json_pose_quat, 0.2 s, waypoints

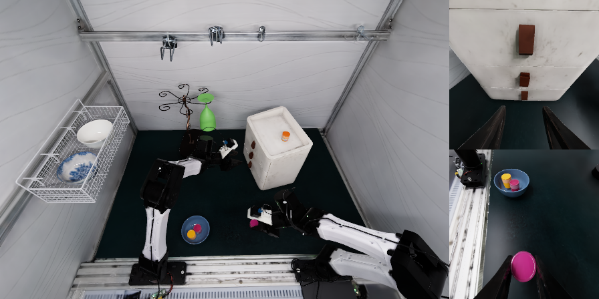R 153 -63 86, 13 72 -68, 99 -14 4, 32. L 452 -7 126, 25 -91 -32, -96 -28 2, 55. Camera -130 65 879, 64 -1 -76, -2 -100 0
{"right": {"position": [0.153, -0.063, 0.086], "rotation": [0.248, -0.686, -0.607, -0.315], "gripper": 0.032}, "left": {"position": [0.452, -0.007, 0.126], "rotation": [0.357, 0.653, -0.484, 0.460], "gripper": 0.055}}

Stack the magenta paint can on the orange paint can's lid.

{"right": {"position": [0.179, -0.100, 0.144], "rotation": [0.224, -0.759, -0.524, -0.315], "gripper": 0.000}, "left": {"position": [0.452, -0.006, 0.124], "rotation": [0.356, 0.655, -0.483, 0.459], "gripper": 0.056}}
